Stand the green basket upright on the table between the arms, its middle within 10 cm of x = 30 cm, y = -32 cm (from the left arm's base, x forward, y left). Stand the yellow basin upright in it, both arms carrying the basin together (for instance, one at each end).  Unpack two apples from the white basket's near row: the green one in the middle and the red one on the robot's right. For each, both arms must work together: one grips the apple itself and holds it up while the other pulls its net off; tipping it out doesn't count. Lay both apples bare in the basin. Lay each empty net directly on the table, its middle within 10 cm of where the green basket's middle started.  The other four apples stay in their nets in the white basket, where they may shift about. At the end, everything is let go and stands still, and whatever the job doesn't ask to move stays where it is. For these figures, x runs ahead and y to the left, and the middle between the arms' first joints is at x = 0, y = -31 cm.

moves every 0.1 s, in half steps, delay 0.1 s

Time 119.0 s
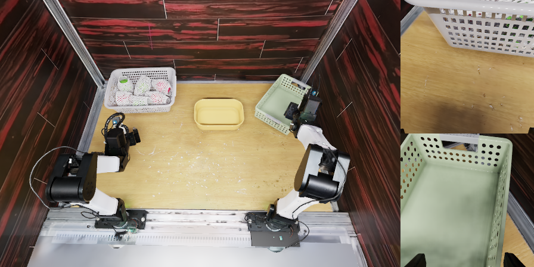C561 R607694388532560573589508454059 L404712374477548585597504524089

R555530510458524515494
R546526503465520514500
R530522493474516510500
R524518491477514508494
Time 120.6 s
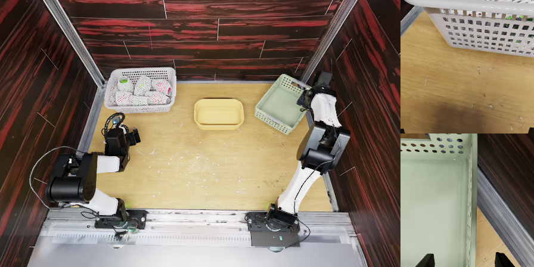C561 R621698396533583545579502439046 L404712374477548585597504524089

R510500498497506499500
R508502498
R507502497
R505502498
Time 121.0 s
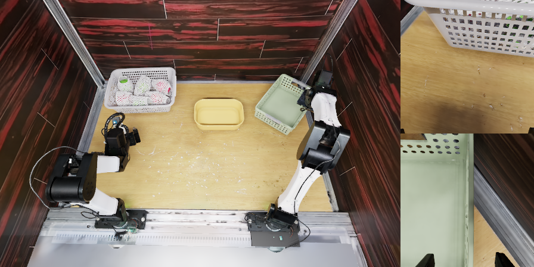C561 R621698396534583544578501437046 L404712374477548585597504524089

hold
hold
hold
hold
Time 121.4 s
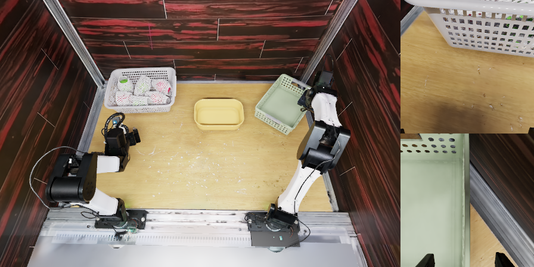C561 R622698395535583543577500436046 L404712374477548585597504524089

R498518501
R500540500
R502556499
R501564497
R503554501
R502532505
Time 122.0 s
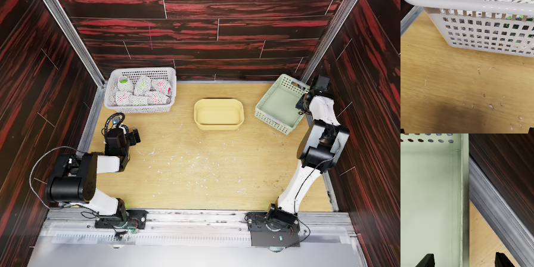C561 R622704395535584542577500436046 L404712374477548585597504524089

R502524505
R502522504
R500528500
R500530500
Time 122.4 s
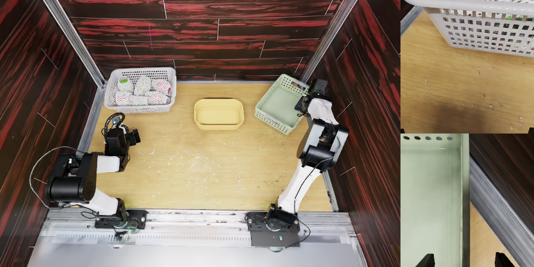C561 R622708395535583543577500436046 L404712374477548585597504524089

R500530500
R501532497
R498528496
R499522498
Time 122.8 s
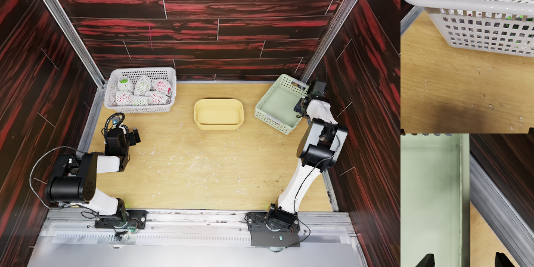C561 R623711395535583543577500436046 L404712374477548585597504524089

R499516498
R499512498
R497512499
R497512497
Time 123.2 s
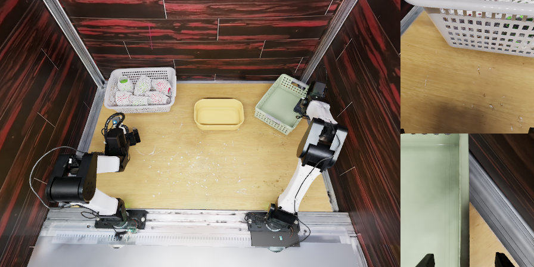C561 R623712395535583543577500436046 L404712374477548585597504524089

R497512497
R497508499500500500460
R498502501500500500460
R499500503500500500475
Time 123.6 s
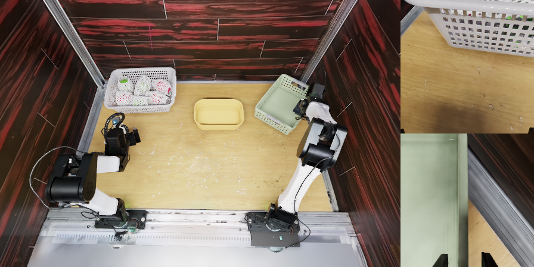C561 R623714395535583543577501436016 L404712374477548585597504524089

R499500498499498498493
R501500497497498497493
R500502496497500497494
R502502495
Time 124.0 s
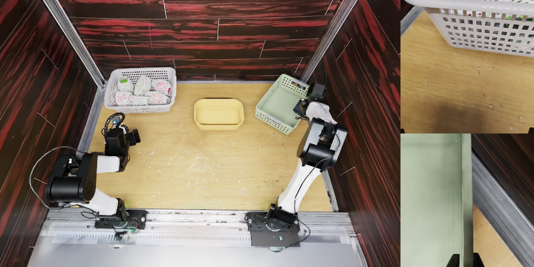C561 R622713396534583545577503436007 L404712374477548585597504524089

R502502495
R504502494
R504502494
R504502494
R504502494
R504502494
R504502494
R504502494
R502502495
R502502495
R502502495
R504502494
R504502494
R491480480492500502494
R478460466487502506494
R473432464489500505494
R468412464492500506494
R458400475498494510494
R446390492506486513494
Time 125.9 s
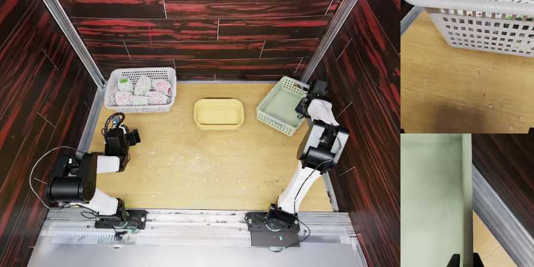C561 R623707390538585537576494435006 L404712374477548585597504524089

R434382510515474513494
R428372524525466515494
R419368535532456516494
R414368544539450517494
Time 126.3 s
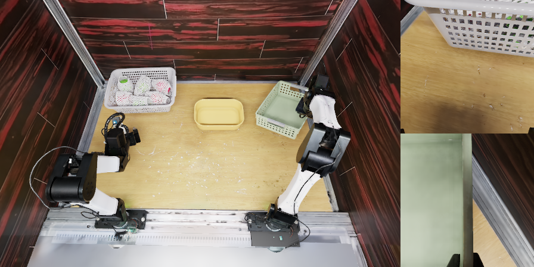C561 R619699385536588531581486443006 L404712374477548585597504524089

R427386547540460519494
R420400546538456520494
R414414542536450521494
R400422537533442524494
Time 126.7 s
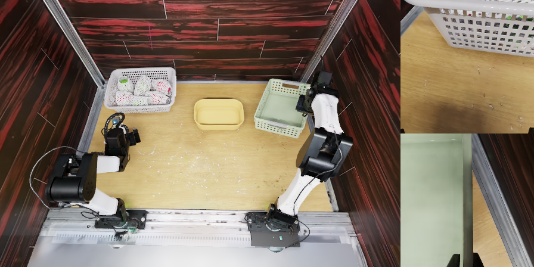C561 R614692385530588538590487459006 L404712374477548585597504524089

R390426533533438524494
R384432531532436527494
R382436530530436528494
R377438530529436529494
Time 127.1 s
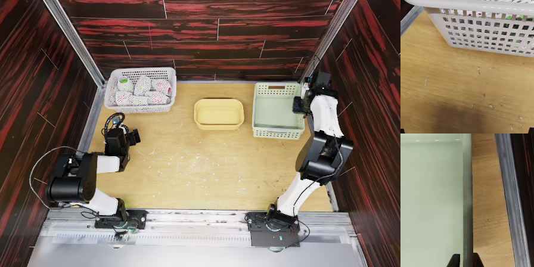C561 R605691385517589543598490483006 L404712374477548585597504524089

R374436527529436529494
R368436523529434529494
R363434519527436530494
R360434516525436530494
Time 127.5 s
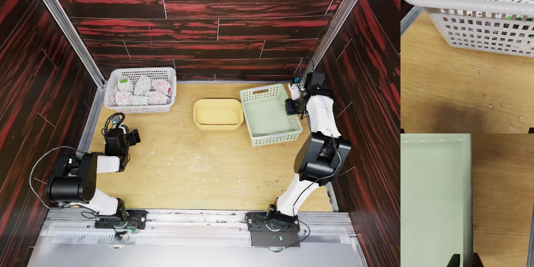C561 R595692385503590544599492509006 L404712374477548585597504524089

R353436510524436533494
R349436507522436534494
R348436504521438537494
R348436499521440537494
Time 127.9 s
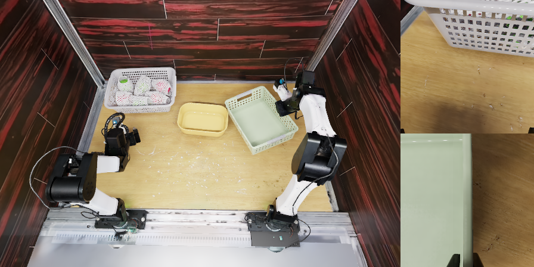C561 R582692385490590542593493536006 L404712374477548585597504524089

R349434497519444537494
R350436494517446536494
R351436491515448537494
R353436490515450537494
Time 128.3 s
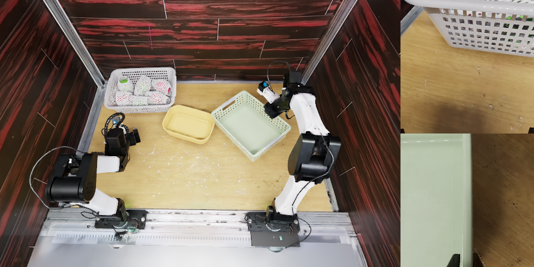C561 R567692384479591536581496558006 L404712374477548585597504524089

R354434490516452539494
R353436490514452540494
R351436487510454542494
R351438487508454542494
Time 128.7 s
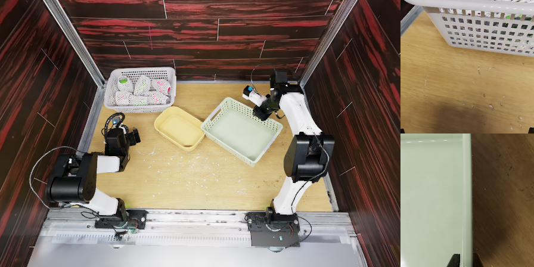C561 R554692381471591530565496575006 L404712374477548585597504524089

R354446483506456541494
R358456477501458541494
R358456473499460542494
R357454471499460542494
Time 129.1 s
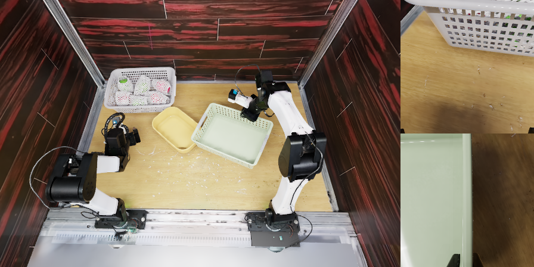C561 R539692378465591522547497588006 L404712374477548585597504524089

R359450470499462542494
R358450468499462540494
R358450468497462541494
R359454470499462540494
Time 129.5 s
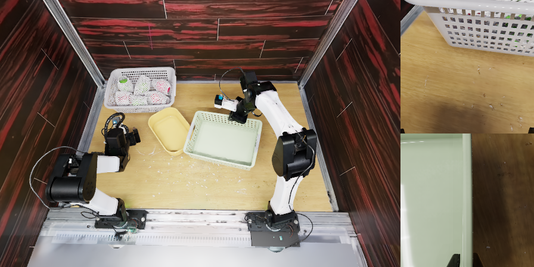C561 R525692375461591515529497596006 L404712374477548585597504524089

R359458470499464542494
R364470472499468542494
R366478476500470544494
R381496484499476542494
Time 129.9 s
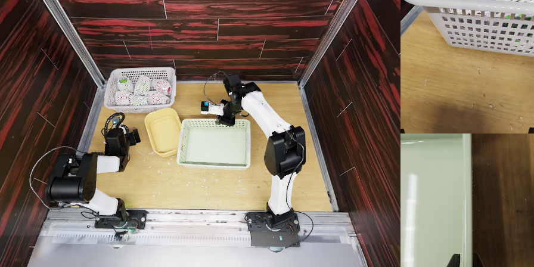C561 R512694372458590508511496599006 L404712374477548585597504524089

R397512486497482541494
R419528486494490540494
R432532487492494539494
R437508492492496539494
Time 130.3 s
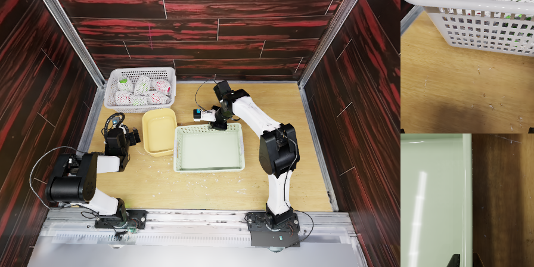C561 R505703370456589505503496600006 L404712374477548585597504524089

R445502495492498536494
R451508494492498530494
R456514491491500528494
R461516492491500524494
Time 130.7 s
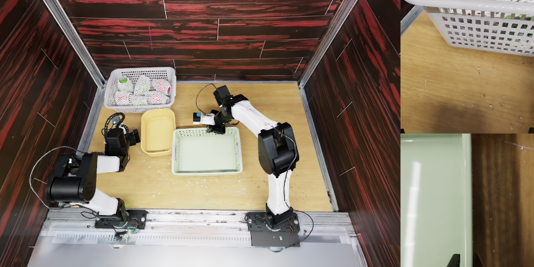C561 R502708369450587503502498600006 L404712374477548585597504524089

R464510492492500521494
R464508494494500520494
R466510493493500519494
R467514491492500517494
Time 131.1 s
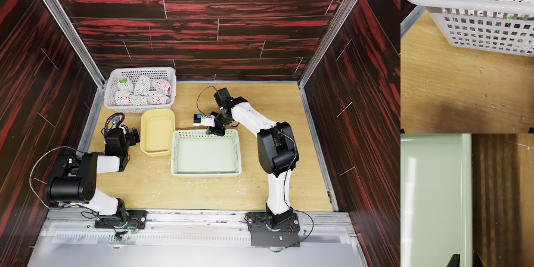C561 R502710368448586501502500600006 L404712374476548585597505525089

R468516493491500515494
R470518492491498515494
R470518492493498514494
R470514492493498514494
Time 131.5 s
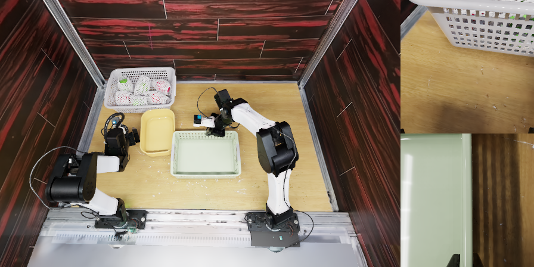C561 R502712367447585500503502600006 L403712374475547584597505526089

R471510494495498513494
R472508495497498512494
R470508496497498512494
R470508496497498512494
R470508496497498512494
